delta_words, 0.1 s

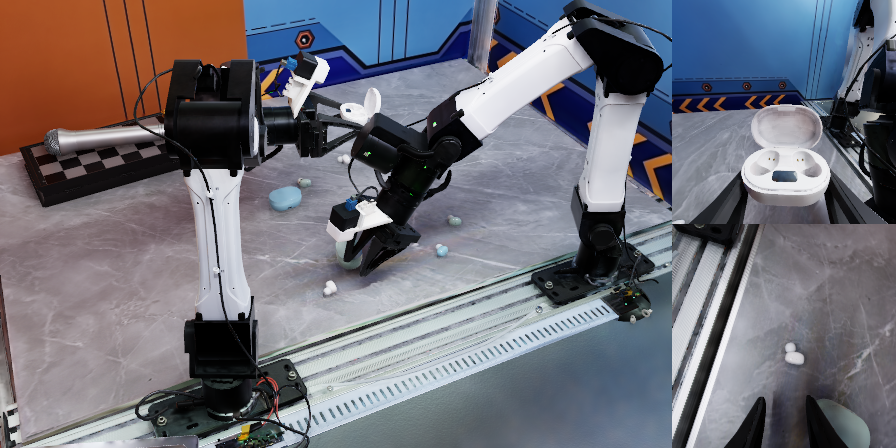R 38 739 859, -50 83 -24, -61 -14 78, 32. L 23 586 1021, 97 5 23, 23 -4 -97, 57. Camera 790, 0 61 79, 100 0 0

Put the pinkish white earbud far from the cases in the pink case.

R left 14 down 2 near 4 cw 2 tipright 1 close 1 L left 6 up 1 away 7 tipnear 1 ccw 2 close 11
